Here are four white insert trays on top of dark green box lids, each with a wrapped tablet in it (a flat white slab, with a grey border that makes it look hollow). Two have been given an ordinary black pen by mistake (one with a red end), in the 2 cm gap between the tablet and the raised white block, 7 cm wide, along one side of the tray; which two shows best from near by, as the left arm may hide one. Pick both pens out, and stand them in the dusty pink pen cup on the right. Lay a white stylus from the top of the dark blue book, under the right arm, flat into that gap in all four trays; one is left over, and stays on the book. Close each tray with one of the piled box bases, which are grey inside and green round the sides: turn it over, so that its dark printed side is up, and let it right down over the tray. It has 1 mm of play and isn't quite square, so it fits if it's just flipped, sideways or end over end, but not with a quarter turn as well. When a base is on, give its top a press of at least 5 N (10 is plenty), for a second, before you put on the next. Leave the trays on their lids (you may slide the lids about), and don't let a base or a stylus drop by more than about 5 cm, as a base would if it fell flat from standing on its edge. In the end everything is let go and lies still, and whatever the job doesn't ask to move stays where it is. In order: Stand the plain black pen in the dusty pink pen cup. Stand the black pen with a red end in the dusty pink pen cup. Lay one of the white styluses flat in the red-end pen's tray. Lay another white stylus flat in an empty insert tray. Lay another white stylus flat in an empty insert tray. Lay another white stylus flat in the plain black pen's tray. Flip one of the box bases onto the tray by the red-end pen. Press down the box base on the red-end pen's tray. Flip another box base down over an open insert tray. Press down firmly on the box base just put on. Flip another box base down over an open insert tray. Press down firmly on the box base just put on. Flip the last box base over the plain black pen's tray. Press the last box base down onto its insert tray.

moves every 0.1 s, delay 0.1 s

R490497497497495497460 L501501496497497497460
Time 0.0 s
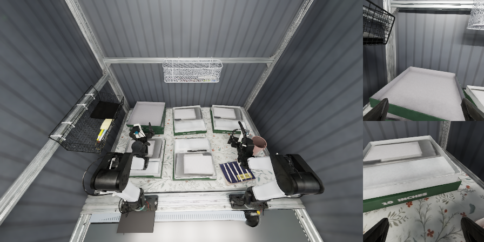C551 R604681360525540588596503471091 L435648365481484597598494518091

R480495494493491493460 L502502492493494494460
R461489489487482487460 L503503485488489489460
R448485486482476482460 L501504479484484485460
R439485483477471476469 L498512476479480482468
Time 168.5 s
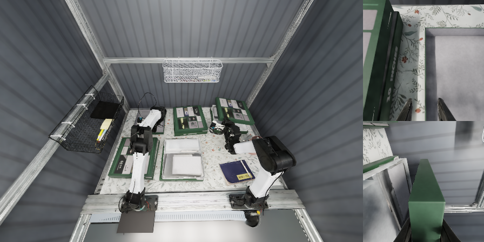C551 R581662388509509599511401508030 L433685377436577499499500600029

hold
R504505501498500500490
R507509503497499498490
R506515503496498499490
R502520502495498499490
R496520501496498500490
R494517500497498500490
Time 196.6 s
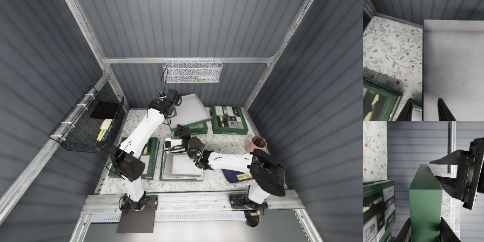C551 R496637351457501590499400501030 L476631374481576563595497532029

L458489483495501503500
R503495498496498507490 L443496481496503502500
R506489497493497512490 L435494480498506501500
R511479494488494521490 L436499488500510500500
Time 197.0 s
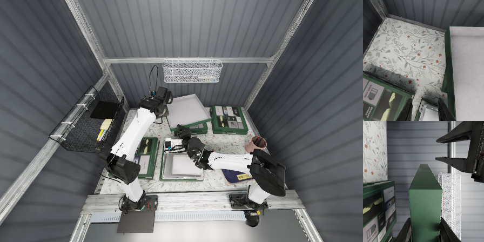C551 R496637351456501590502400502030 L461629370478578559594502534029

R516470493484492529490 L443502500502514499500
R520465492478490536490 L458508509502517499500
R521467491474488540490 L469511514502518499500
R522475491470486540490 L484506513503517499500
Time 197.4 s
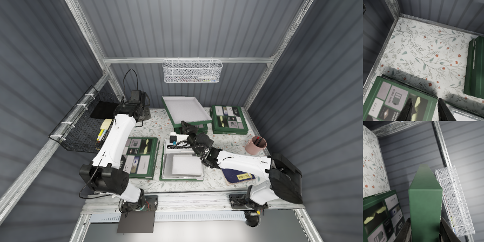C551 R502625350451499587531406516030 L439632368480579558595502530029

R522484491467485540490 L492500510504514498500
R524492492464483538490 L500495506504511499500
R525496493462481537490 L504494503504508499500
R526497493460480537490 L505494501503506499500
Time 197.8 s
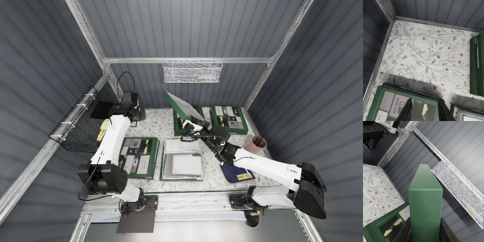C551 R514614350441499580564439547030 L434634371486579560598502521029

R525497492460479537490 L504494500503505499500
R522503490458478536490 L503493500503504499500
R519508489457477535490 L503493499503503498500
R516518490455477533490 L502494499502502499500
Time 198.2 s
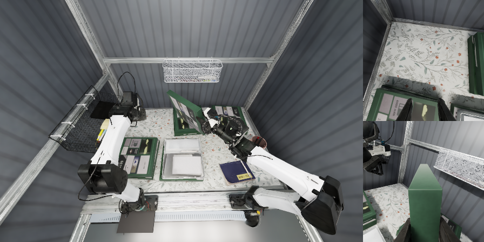C551 R524611351431501572570479568030 L435634371488578561598501518029

R513525490453477531490 L500496499
R512529490452477530490
R511531491451477529490
R509537492451477527490
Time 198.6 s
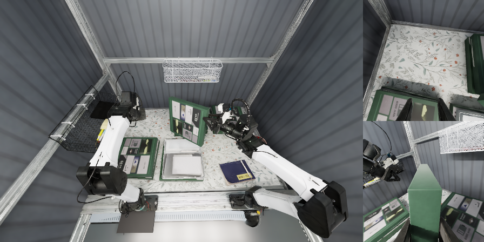C551 R533616351419505559557530576030 L435633371489577563599501517029

R508541491450477526490
R504549487449477523490
R502552483449478521490
R499557480450478518490
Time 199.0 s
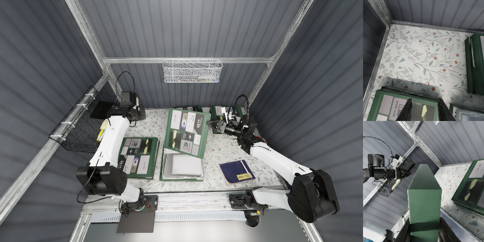C551 R537629352409508541533575558030 L435633371489577563599501517029

R498562479450478516490
R491561478457480513490
R486558477464482510490
R478545477478487506490
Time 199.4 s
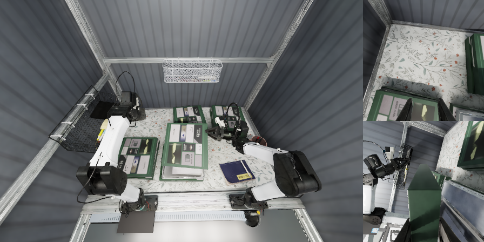C551 R537649348403509521513597520030 L435633371489577563599501517029

R472533479491490503490
R474521483498493502490
R481516489500496501490
R491513497
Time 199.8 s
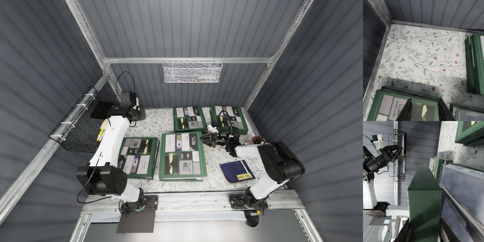C551 R529659341401506509507599512030 L435633371489577563599501517029

R496511499
R498511499496501499490
R498512499495500498490
R498513498494500498490
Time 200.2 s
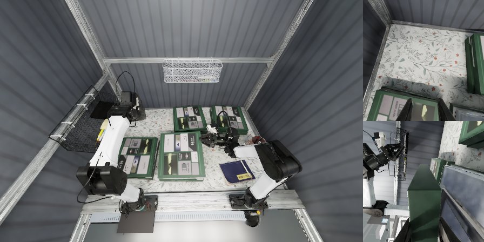C551 R528659341401505511507599515030 L435633371489577563599501517029

R498513498494500498490
R499512498494500498490
R500511498495500499490
R500507499497500499490
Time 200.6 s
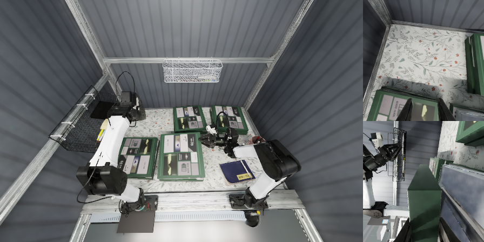C551 R528661341401506510508599512030 L435633371489577563599501517029

R500503499
hold
R500498500
R500498500
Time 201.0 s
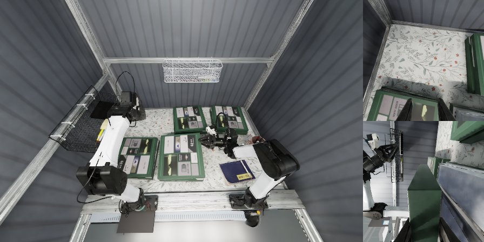C551 R528662341401508510509599509030 L435633371489577563599501517029

R500497500
R500498500
R500498500
R500497500
R500498500
R500498500
R499501500502499500490
R498504499504497499490
R498510500503498498490
R498516500502498497490
R498519502500498497490
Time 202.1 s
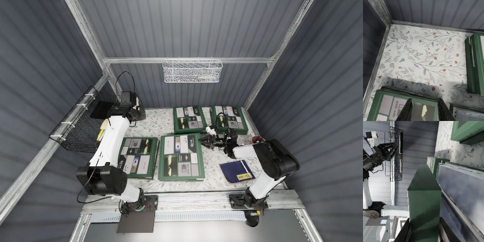C551 R528664341401509510510599512030 L435633371489577563599501517029

R498519503500499497490
R498514504
R498508505
R498504505
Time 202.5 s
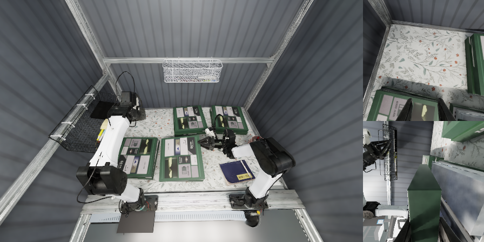C551 R527669340401511509512599512030 L435633371489577563599501517029

R498502505
R498501504
R498501504
R498501504
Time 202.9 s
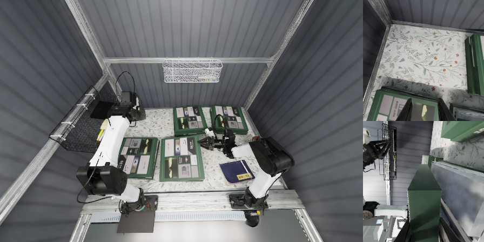C551 R527669341401511509512598512030 L435633371489577563599501517029

R499501504
R500501502
hold
hold
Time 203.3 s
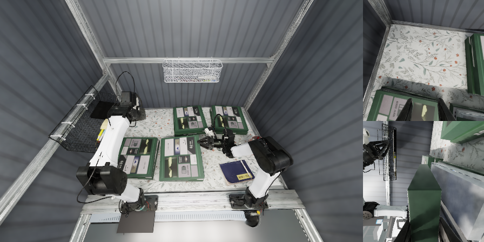C551 R527669342401511509512598513030 L435633371489577563599501517029

hold
R501501506499501500490
R502502511499502500490
R503502514499503500490
R503501513499503500490
R503500509498503500490
R504500507498503500490
